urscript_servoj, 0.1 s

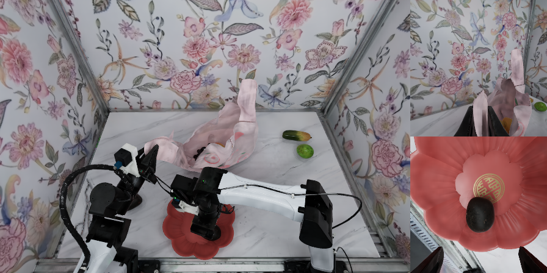R joints 70 113 102 -79 1 -1, 127 47 121, -1 -2 -100, 94 -33 0, 87. L joints -12 32 23 24 14 -5, 261 209 335, 87 -43 25, -45 -89 2, 17. Camera -135 59 868, 64 0 -77, 0 -100 0
servoj([1.2229, 1.9805, 1.7730, -1.3792, 0.0211, -0.0234]) # right
rq_move(21) # right
servoj([-0.2049, 0.5598, 0.3973, 0.4222, 0.2482, -0.0907]) # left
rq_move(210) # left

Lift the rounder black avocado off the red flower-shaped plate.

servoj([1.2067, 1.9892, 1.7773, -1.3393, -0.0113, -0.0151]) # right
rq_move(24) # right
rq_move(255) # left
